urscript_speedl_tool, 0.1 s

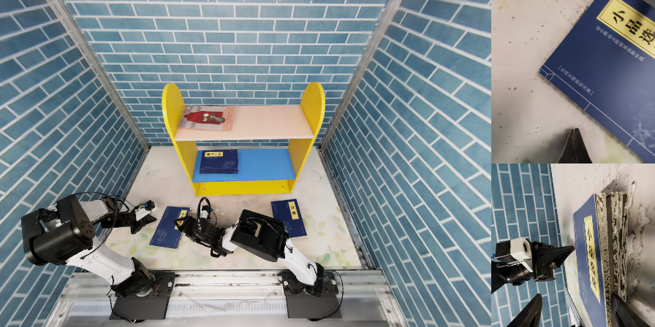R -278 750 266, -88 30 37, 28 95 -11, 66. L -429 787 304, 53 79 31, 50 0 -86, 0. Camera 801, 1 77 64, 100 -1 0

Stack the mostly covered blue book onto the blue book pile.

speedl(in_tool([-0.009, -0.042, 0.048, -0.05, -0.02, 0.01]), a=5) # right
rq_move(70) # right
speedl(in_tool([0.000, 0.000, 0.000, 0.00, 0.00, 0.00]), a=5) # left
rq_move(255) # left
